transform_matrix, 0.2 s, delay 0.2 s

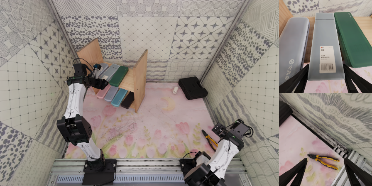R 152 -485 152, 41 -50 -76, -77 -64 0, 92. L 465 319 298, 67 -35 -66, -44 -90 3, 80. Camera -122 63 898, 63 -1 -78, 0 -100 1
right matrix: 0.489 -0.768 0.414 0.152 -0.583 -0.641 -0.499 -0.485 0.648 0.003 -0.761 0.152; gripper: 0.092
left matrix: 0.599 -0.438 0.670 0.465 -0.270 -0.899 -0.346 0.319 0.754 0.026 -0.657 0.298; gripper: 0.080

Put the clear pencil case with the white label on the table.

right matrix: 0.489 -0.768 0.414 0.152 -0.584 -0.641 -0.499 -0.485 0.648 0.003 -0.762 0.151
left matrix: 0.595 -0.416 0.688 0.476 -0.263 -0.909 -0.323 0.317 0.759 0.012 -0.650 0.302
